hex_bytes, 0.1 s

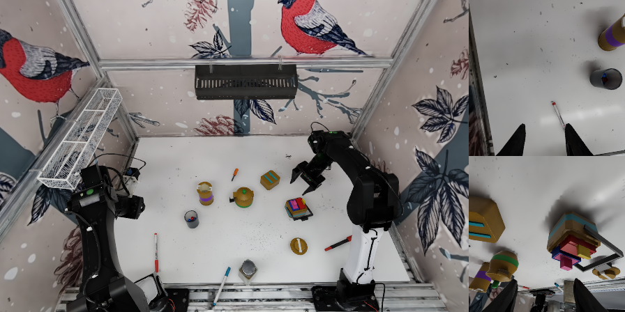R 244 767 480, -38 91 -16, 64 14 -76, 55. L -329 691 358, 6 91 42, 99 0 -16, 40. Camera 883, -1 77 64, 100 1 0

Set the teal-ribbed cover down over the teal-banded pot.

82978D8057D286869665F8008008008008008008E7
